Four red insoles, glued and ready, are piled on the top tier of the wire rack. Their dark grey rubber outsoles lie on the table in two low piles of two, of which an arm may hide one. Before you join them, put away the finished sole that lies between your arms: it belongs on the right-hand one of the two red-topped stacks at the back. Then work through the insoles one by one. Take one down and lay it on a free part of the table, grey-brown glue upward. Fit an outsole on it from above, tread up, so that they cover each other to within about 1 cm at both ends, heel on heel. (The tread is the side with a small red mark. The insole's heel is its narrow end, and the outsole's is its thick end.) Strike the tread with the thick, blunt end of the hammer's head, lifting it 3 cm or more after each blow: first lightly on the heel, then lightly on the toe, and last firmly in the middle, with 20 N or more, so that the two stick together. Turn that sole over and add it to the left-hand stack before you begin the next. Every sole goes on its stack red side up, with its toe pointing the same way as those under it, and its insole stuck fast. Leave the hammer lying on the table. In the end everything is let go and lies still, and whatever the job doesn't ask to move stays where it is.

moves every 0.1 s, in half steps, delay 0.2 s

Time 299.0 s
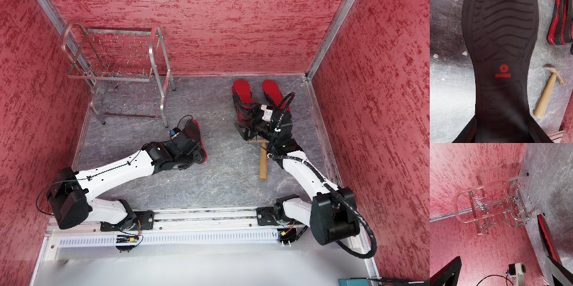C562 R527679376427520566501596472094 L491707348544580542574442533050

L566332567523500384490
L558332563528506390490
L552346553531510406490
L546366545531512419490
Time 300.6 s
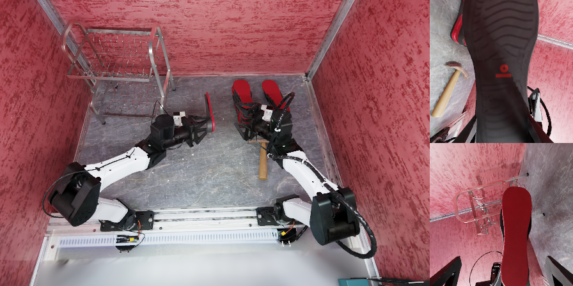C562 R527679376427520566501596472095 L502683368584519550503405531050

L500480500506500495490
L500488500
L497494500
L497496500
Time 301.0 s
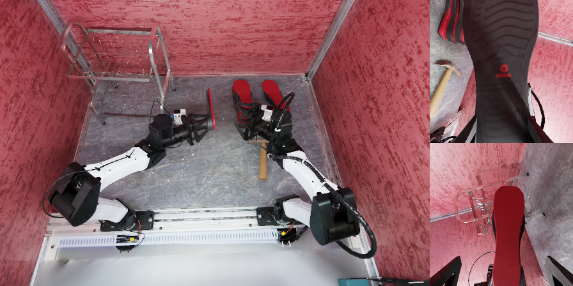C562 R527679376427520566501596472095 L503679368586514550500404527050

hold
hold
hold
hold
L498504501
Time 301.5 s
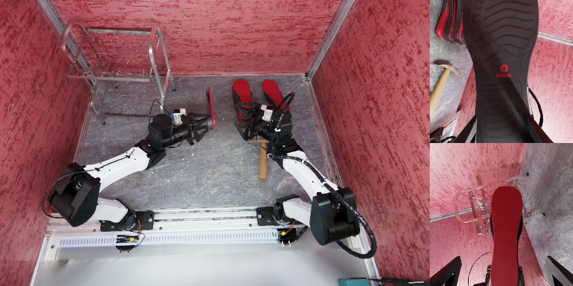C562 R527679376427520566501596472095 L503678368586513550499404527050

L498504501
L500504500
R486500499 L500504500
R472498500 L500504500
R446498501498502501500 L500504500
R434498506496506501500 L500504500
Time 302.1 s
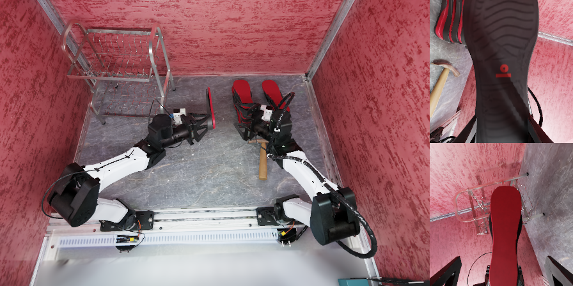C562 R525679376427520565502596472095 L503678368586513550499404526049

R435500510497508503500 L500504500
R446498516500510503500 L502504499
R455498524500510503500
R459498526500510503500
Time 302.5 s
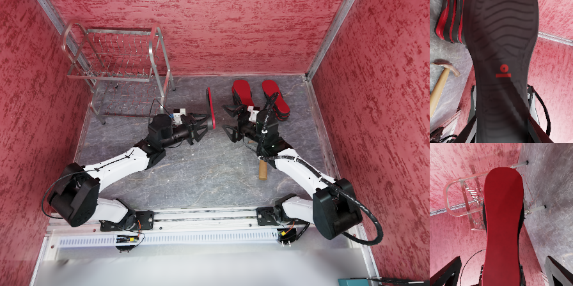C562 R513680374425522562504595470095 L503678368586513550499404527049

R462494524503508503500
R467496523503508503500
R473498520501506504500
R476500518500504503500
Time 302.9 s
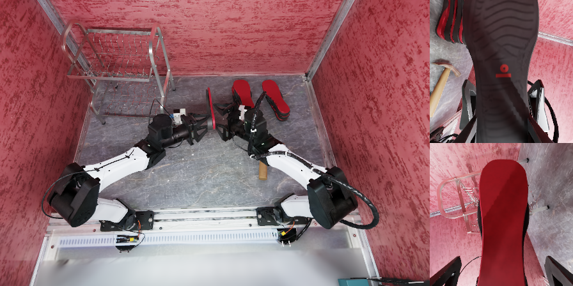C562 R505681377426524564504595469095 L503679368586513550499404527049

R486498512
R494496508
R499496506
R501496507
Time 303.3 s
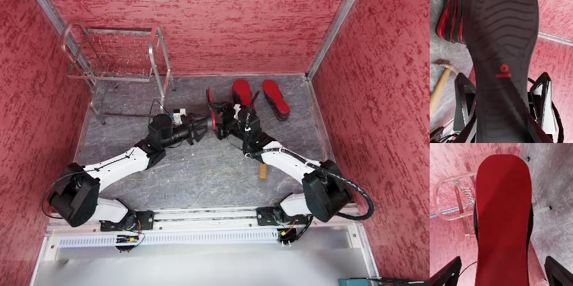C562 R501682378427524564504595469095 L503679368586513550499404527049

R499496506
R499498506
hold
hold
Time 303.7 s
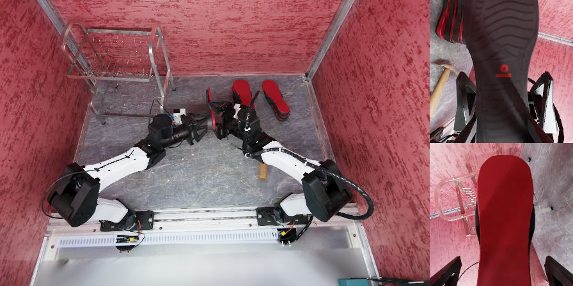C562 R501681379427523565503595469095 L503679368586513550499404527049

hold
hold
hold
hold
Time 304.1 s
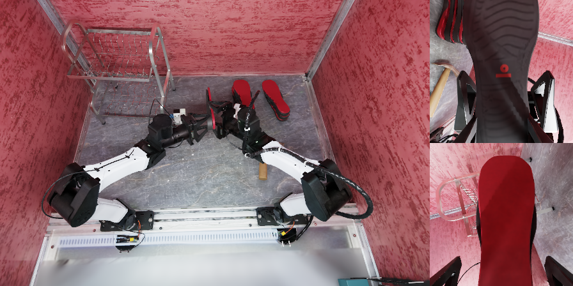C562 R501681379427523565502595469095 L503679368586513550499404527049

R500502500500500500460
R500502500500500500460
R500502500500500500460
R500496500501500502469
R502496499501500502471 L500504500
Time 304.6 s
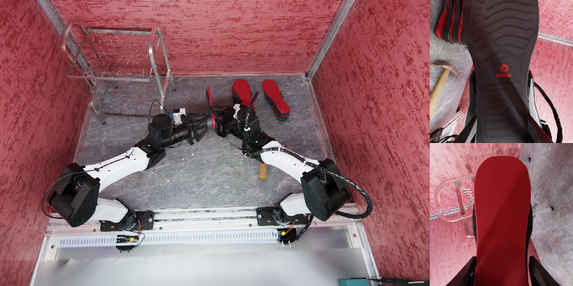C562 R501682379427523565503595469059 L503678368585513550499404526049

R502496499501500502472
R500496497501500502472
R499496498
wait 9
L500502500498500501540
L500504500498500501540
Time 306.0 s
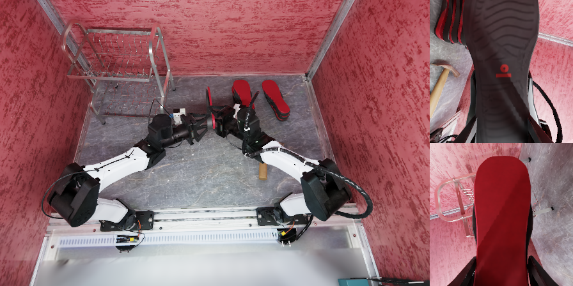C562 R501682379427523565502595469057 L503678368585513550499404526049

L500502500498500501533
L500502500498500501508
R502506499
R502506499
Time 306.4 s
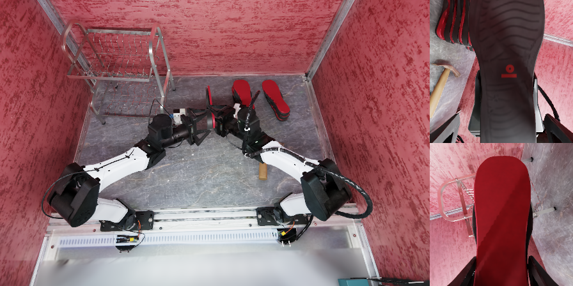C562 R501681379427522565501595469057 L503679368585513550499404527093

R500504497
hold
L483496498
L466496497
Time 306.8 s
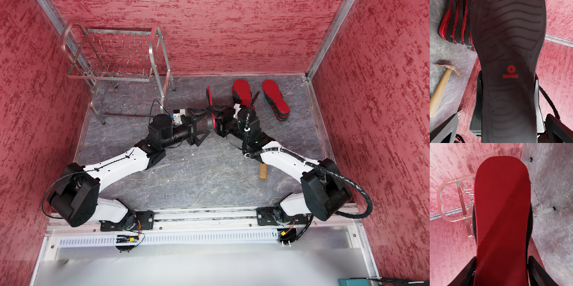C562 R501681379427522565501595469057 L503679368585514550500404528094

R523508502502500490490 L430502491504498505500
R544516505503500482490 L402514480503498510500
R571530526510500450490 L376526471515490534500
R590540545515502422490 L365534467525482555500
R586538559517494402490 L365542464532480575500
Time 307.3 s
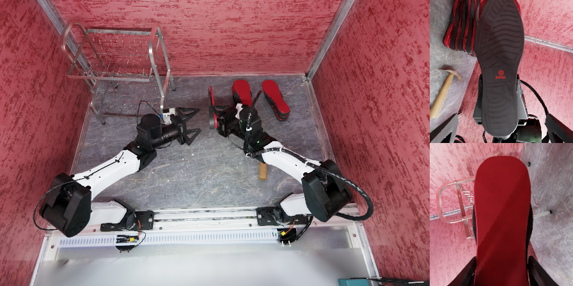C562 R505682380430525567506595471057 L491677368583514555500403525094

R576528566515488393490 L365558470530478589500
R575536571508482389490 L364576478522478601500
R579554567500478385490 L361584481515478608500
R586564559489472384490 L357574479507486611500
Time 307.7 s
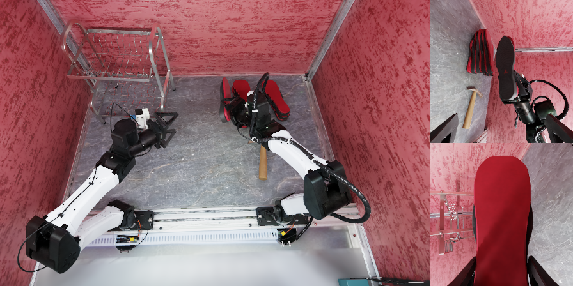C562 R518683391444543571544588481057 L470676364569524568527404507094

R590562555483466386490 L356556477506492613500
R589552553479460390490 L355546476498500613500
R588546552474456397490 L358548470490508613500
R577540555474456410490 L365548470480514608500
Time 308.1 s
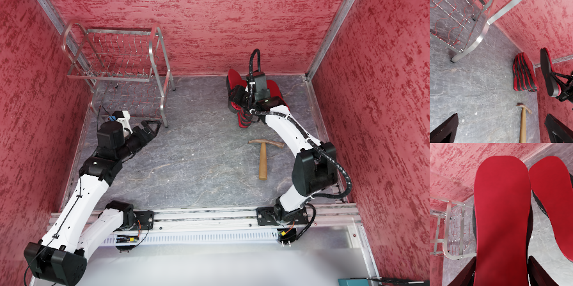C562 R529687405466566567583554489057 L447683362542548577569428507094

R569536557476460421490 L373546470474518600500
R554548546478468440490 L394542474470520583500
R541560539483476454490 L409538475470520570500
R529578510483484470490 L435526479476518552500
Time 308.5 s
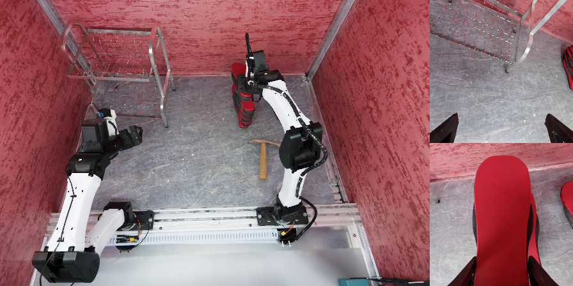C562 R538688420484579560599516505057 L426686360515567573595470509094

R520584493483492483490 L453518484481516537500
R514572486487496490490 L474512488488512523500
R512558490489500493490 L484508493490506513500
R511544488491500495490 L493506495494504508500
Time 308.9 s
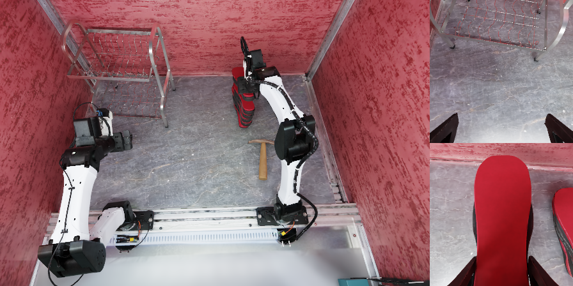C562 R542697423491584554599502513057 L415689358502576565600494504094

R511540483488502495490 L495504497495502504500
R511534483489502496490 L496504498
R511524485489502496490 L496504498
R509516489492502496490
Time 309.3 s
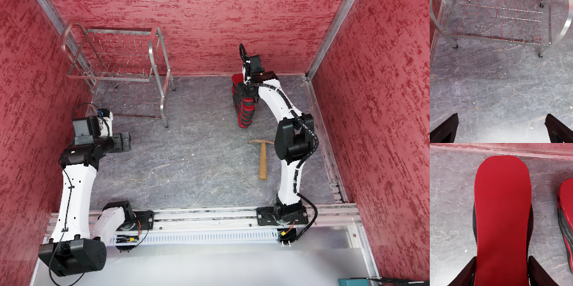C562 R543703421492586551599501514057 L414690357501577563600498501094

R508512491493502498490
R508512491493502498490
R508512491493502498490
R508512491493502498490
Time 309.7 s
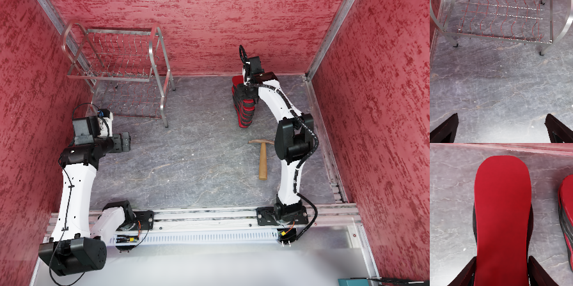C562 R543704420492586550599500514057 L414690357500578562600498501094

R508512491493502498490
R505510493494502499490
R505508496
R502506499
R500506500
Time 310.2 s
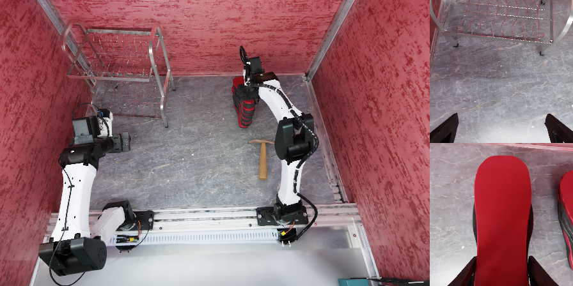C562 R544705419493587549599500514057 L414690357500578562600498501094

R498504501
R498504501
R498504501
R498502501
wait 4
R498502501500500500539
R498500501500500500539
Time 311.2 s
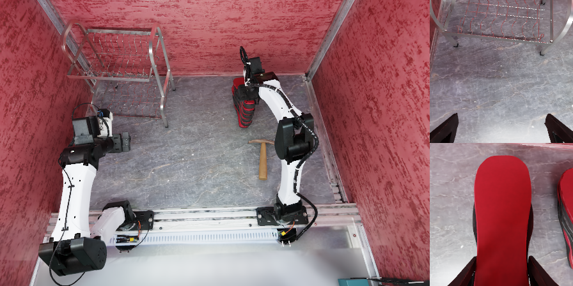C562 R544706419494588548599500513057 L414690357500578562600498501094

R497500500500500500530
hold
hold
hold
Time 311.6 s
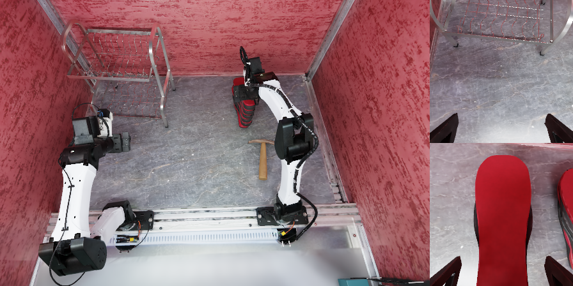C562 R544706419494587548599500513094 L414690357500578562600498501094

hold
R500486503
R498474504
R499440508
R499416506502500499500
R514424454503502500500
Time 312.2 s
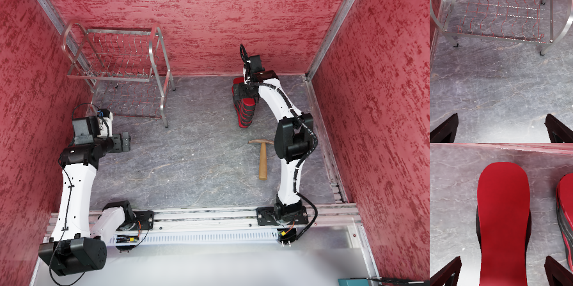C562 R543703421493587550599500513094 L414690357500578562600498501094

R531450396502504499500
R545480351497508497500
R544464353510508499500
R541456369521508500500
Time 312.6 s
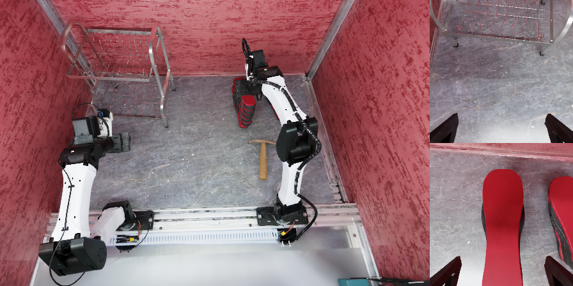C562 R545696414494587549599500512094 L414690357500578562600498501094

R541466374523508502500
R539478376520508502500
R538484374518508500500
R536486378516508500500
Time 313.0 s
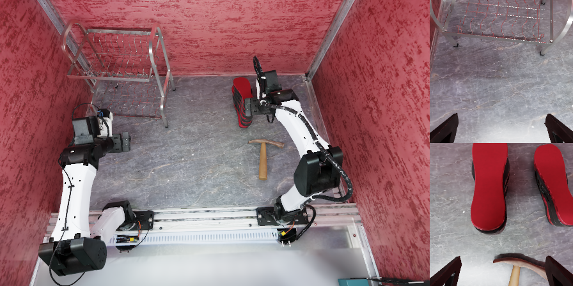C562 R553692390496585553600500508094 L414690357500578562600498501094

R535488382516508500500
R532492401513508500500
R528502409507506499500
R522506432504506499500
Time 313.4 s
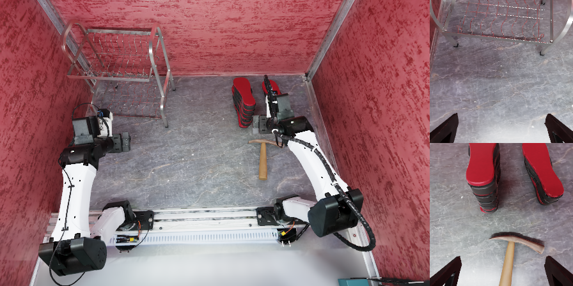C562 R558689371497579561600501505094 L414690357500578562600498501094

R518512446
R513514466
R509514477
R507514484
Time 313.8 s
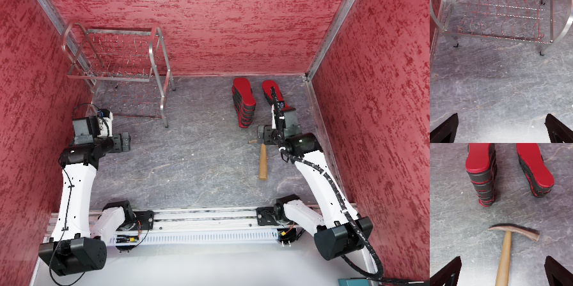C562 R561688362497576565600501503094 L414690357500578562600498501094

R507514484
R506512485
R506512485
R505508488
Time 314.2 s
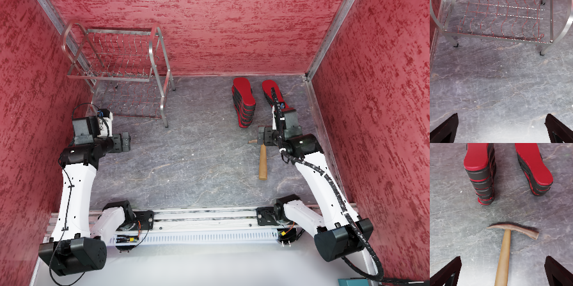C562 R561688362498577564600501502094 L414690357500578562600498501094

R504504492
R502502496
hold
hold
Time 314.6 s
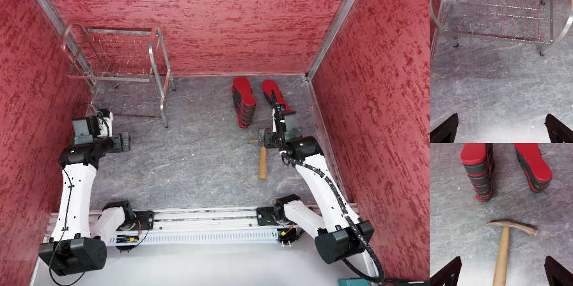C562 R562689360499577564600500502094 L414690357500578562600498501094

hold
hold
hold
hold
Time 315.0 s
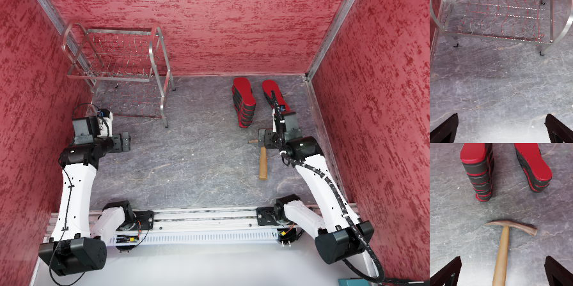C562 R562690360499577564600500502094 L414690357500578562600498501094

hold
hold
hold
hold
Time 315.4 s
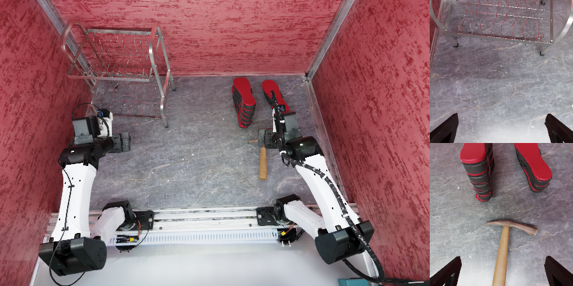C562 R562690360499577563600500502094 L414690357500578562600498501094

hold
hold
hold
hold
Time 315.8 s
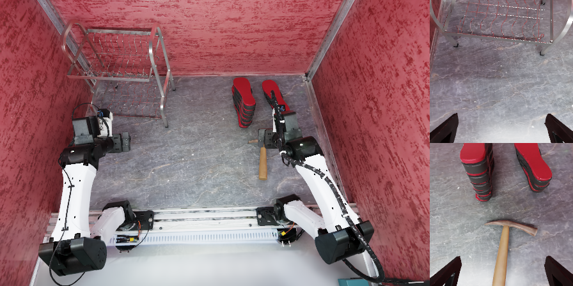C562 R562690360499577563600500502094 L414690357500578562600498501094

done
